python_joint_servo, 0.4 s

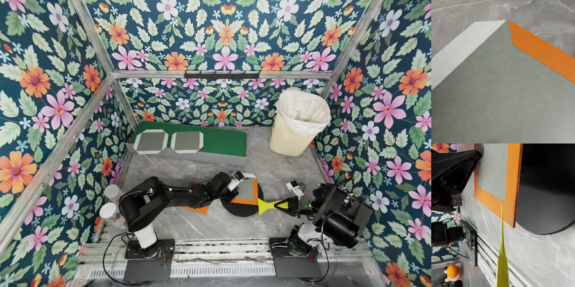R joints -40 81 32 -84 -56 -56, 138 -240 121, 23 88 -42, 1 -43 -90, 7. L joints -58 98 46 16 1 1, 239 -75 89, 41 -68 -60, -86 -51 -1, 0. Camera -146 42 898, 64 -2 -77, -2 -100 1
right.servo_j([-0.700, 1.407, 0.552, -1.473, -0.969, -0.981])
right.gripper.move(0.007)
left.servo_j([-1.008, 1.717, 0.798, 0.284, 0.019, 0.011])
left.gripper.move(0.000)

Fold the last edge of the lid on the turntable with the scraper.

right.servo_j([-0.821, 1.523, 0.625, -1.579, -0.933, -1.089])
right.gripper.move(0.000)
left.servo_j([-0.991, 1.746, 0.814, 0.263, 0.036, 0.018])
